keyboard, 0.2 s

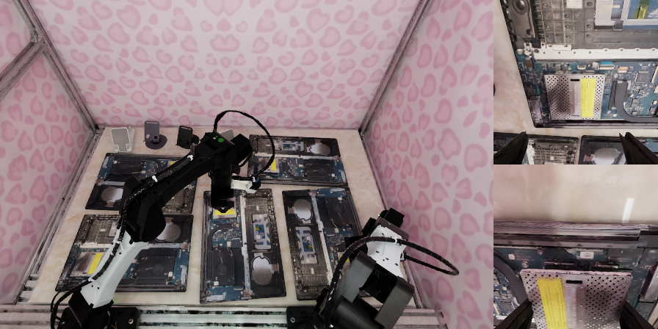R 334 846 287, 1 100 7, 4 7 -100, 79. L -64 792 483, -2 100 0, 6 0 -100, 90. Camera 882, 1 79 62, 100 -2 0

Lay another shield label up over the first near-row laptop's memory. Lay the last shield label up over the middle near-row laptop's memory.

R> f1 x11
